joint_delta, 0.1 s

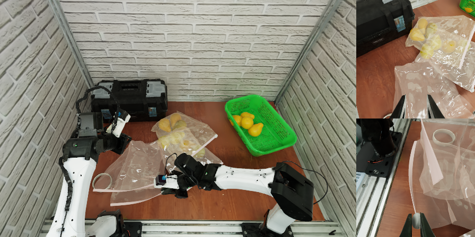R joints 63 97 57 -7 -27 -27, 133 114 105, -13 75 -65, 99 17 0, 11. L joints 5 62 71 -59 21 23, 283 266 271, 61 -31 -73, -44 -90 1, 27. Camera -120 64 895, 63 0 -78, 0 -100 1

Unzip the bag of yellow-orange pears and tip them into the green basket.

R508501507497493503511 L496499501480491515499
